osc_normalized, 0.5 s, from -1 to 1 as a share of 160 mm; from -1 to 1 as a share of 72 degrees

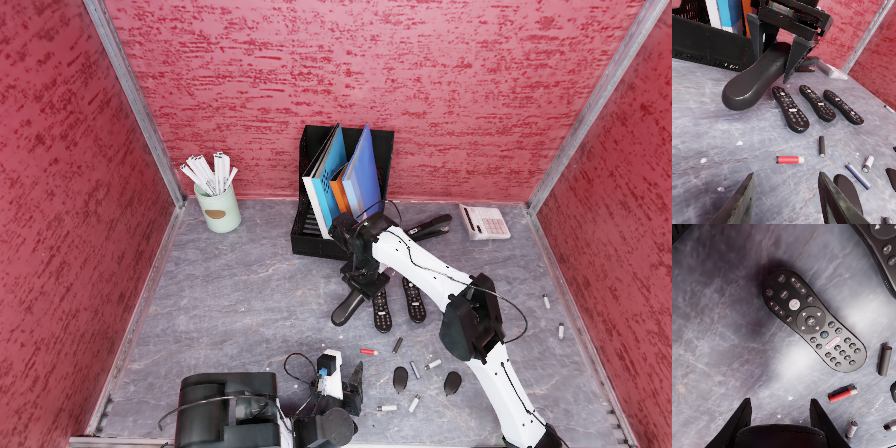R 357 1 92, 0 0 -100, -68 -74 0, 44. L 183 38 79, 89 -39 -22, -31 -90 31, 50. Camera -111 81 910, 65 -1 -76, -1 -100 1

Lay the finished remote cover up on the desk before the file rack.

[0.044, 0.052, -0.173, -0.010, -0.020, -0.050, 1.00, -0.001, 0.000, -0.004, 0.279, -0.138, -0.050, -0.02]
